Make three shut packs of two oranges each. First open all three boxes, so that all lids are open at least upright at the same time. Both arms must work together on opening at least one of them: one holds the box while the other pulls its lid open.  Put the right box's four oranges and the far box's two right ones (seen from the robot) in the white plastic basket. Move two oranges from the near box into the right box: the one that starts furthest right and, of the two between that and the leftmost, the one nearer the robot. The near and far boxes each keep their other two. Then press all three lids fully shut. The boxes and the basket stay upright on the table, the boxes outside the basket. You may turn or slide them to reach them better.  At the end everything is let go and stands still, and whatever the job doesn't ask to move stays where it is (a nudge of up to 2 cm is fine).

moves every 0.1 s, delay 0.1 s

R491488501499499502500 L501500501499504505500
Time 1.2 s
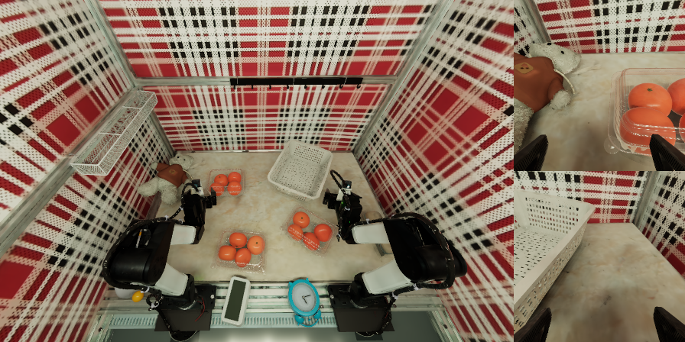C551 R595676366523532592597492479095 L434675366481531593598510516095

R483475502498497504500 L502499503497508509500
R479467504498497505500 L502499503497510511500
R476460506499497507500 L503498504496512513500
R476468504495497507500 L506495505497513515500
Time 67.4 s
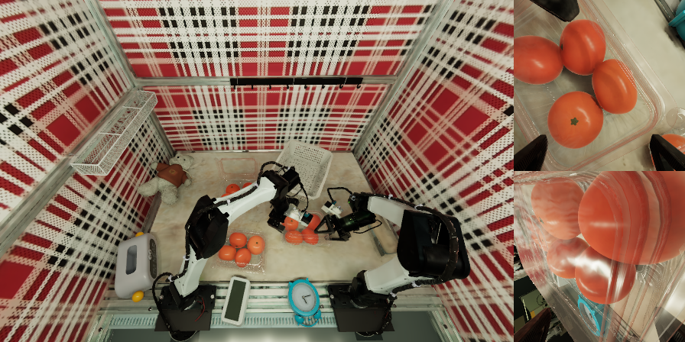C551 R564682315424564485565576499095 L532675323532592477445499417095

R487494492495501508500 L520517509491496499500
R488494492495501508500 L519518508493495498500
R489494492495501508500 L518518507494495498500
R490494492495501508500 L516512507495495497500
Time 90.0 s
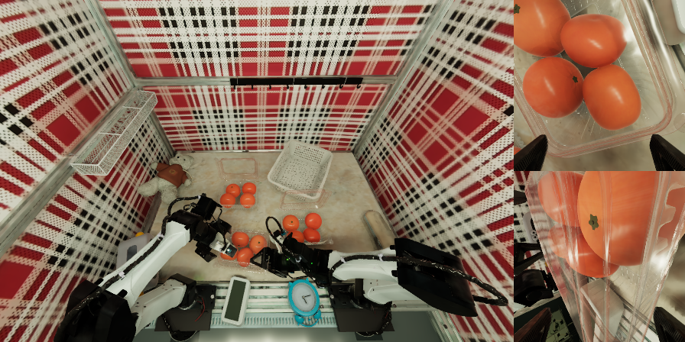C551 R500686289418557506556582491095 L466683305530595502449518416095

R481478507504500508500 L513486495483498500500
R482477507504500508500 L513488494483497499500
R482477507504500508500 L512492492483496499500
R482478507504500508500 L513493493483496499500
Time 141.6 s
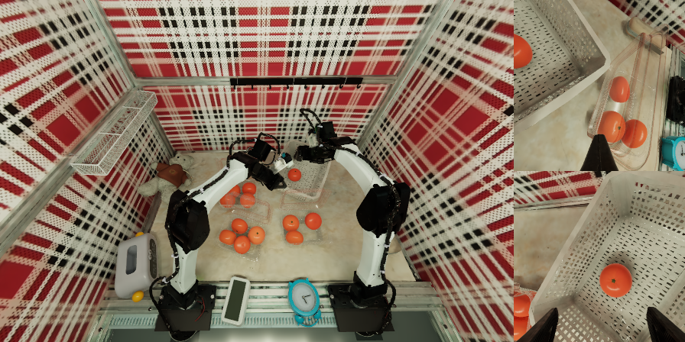C551 R554653398470580552595529509080 L530654354573568499535461415000

R504466477
R502467475503499500500
R501467473
R499463470502498500500
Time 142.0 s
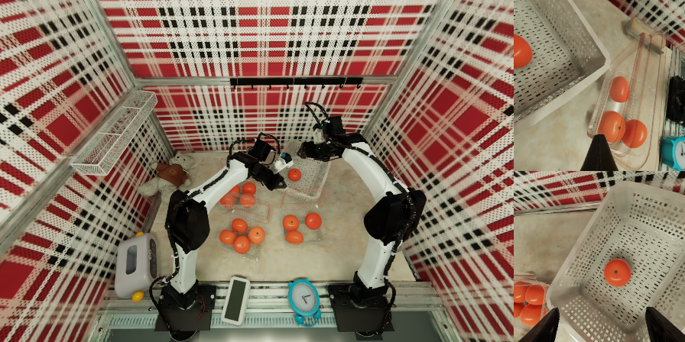C551 R555643392470578554595529510080 L530654354573568499535461415000

R499469474
R499465473503499500495
R498463471504499500495
R498459467504499500500
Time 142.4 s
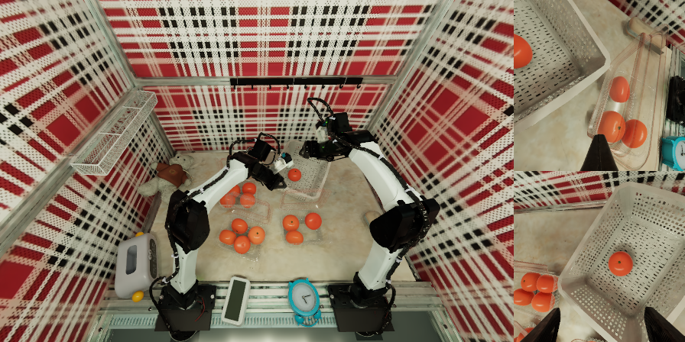C551 R554635385469578554595529512077 L530654354573568499535461415000

R499463472504499500500
R499465470504500500500
R499469467503500500500
R497469462
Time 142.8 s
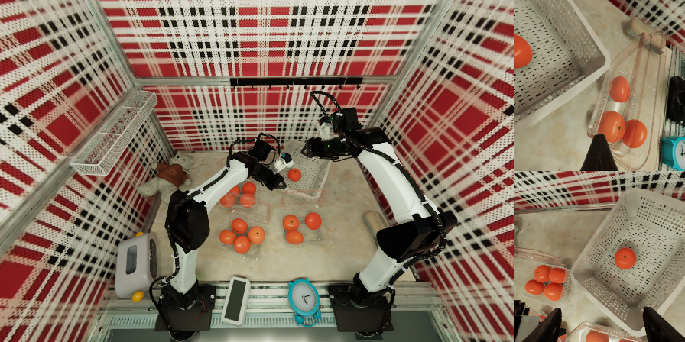C551 R553625377467576556594529515076 L530654354573568499535461415000

R499474469
R499477466501500500500
R498480463500499499500
R496481456
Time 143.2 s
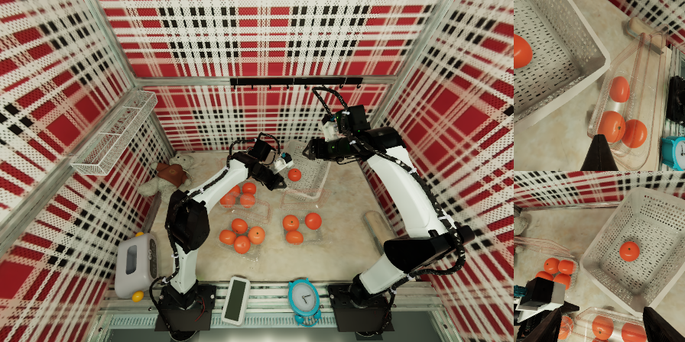C551 R551618367466576556594529517076 L530654354573568499535461415000

R498484464
R499492462498499499500
R499501460496499498500
R496507454494498497500
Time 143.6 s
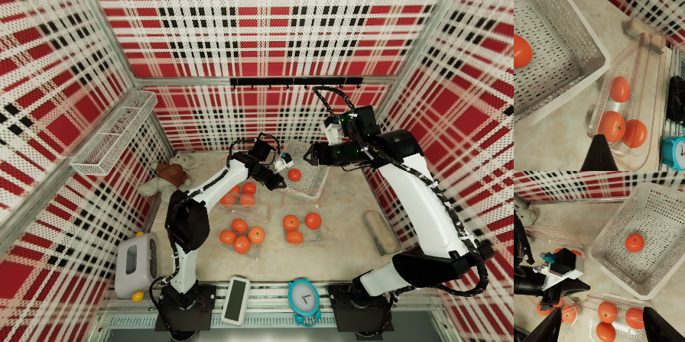C551 R548612355465576555593529521076 L530654354573568499535461415000

R497507463495499497500
R499514466495499497500
R500523468494499497500
R498531464493498497500
